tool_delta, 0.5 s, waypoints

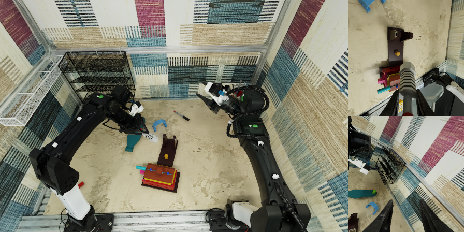R 99 441 486, -77 -3 64, 55 -56 63, 43. L -143 630 426, 55 83 1, 83 -55 -12, 26. Camera 881, -1 77 63, 100 2 0

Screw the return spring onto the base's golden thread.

R504506500497500499499 L507507537520499453474
